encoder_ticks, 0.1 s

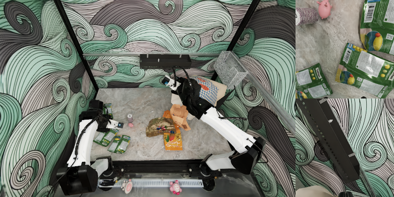R joints 36 80 80 -5 29 -60, 394 -111 436, 99 13 -7, 12 -45 89, 3. L joints 7 63 60 -70 9 104, 222 301 186, 32 -12 -94, -93 15 -33, 31. Camera -153 60 887, 65 0 -76, 0 -100 0
2453,2953,2957,1986,2377,1365,3,2127,2765,2734,1256,2147,3234,31

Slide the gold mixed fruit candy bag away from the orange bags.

2453,2960,3035,1921,2367,1367,0,2034,2719,2703,1289,2182,3122,34
